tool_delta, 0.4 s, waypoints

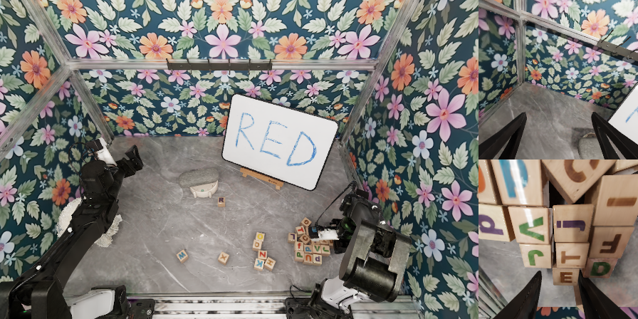R 347 867 321, -1 100 -4, 7 4 100, 52. L -382 613 525, -11 15 98, 94 -29 15, 93. Camera 895, 0 78 63, 100 0 0

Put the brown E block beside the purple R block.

R500506500498499500501 L500500500
